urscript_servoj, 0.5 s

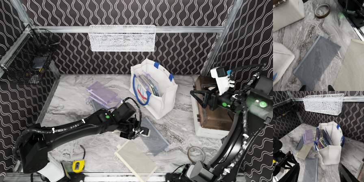R joints -37 73 103 -87 -66 -45, 254 -303 420, 72 60 -35, 58 -80 -17, 69. L joints -56 94 71 -33 13 53, 205 -65 143, 12 -57 -81, -90 28 -33, 40. Camera -129 -55 885, 63 0 -78, 0 -100 0
servoj([-0.6378, 1.2728, 1.7997, -1.5212, -1.1457, -0.7807]) # right
rq_move(66) # right
servoj([-0.9791, 1.6326, 1.2347, -0.5757, 0.2336, 0.9164]) # left
rq_move(147) # left

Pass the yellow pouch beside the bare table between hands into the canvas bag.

servoj([-0.6370, 1.2656, 1.7863, -1.5180, -1.1511, -0.7705]) # right
rq_move(64) # right
servoj([-1.0374, 1.9315, 1.5867, -1.0428, 0.2152, 1.1299]) # left
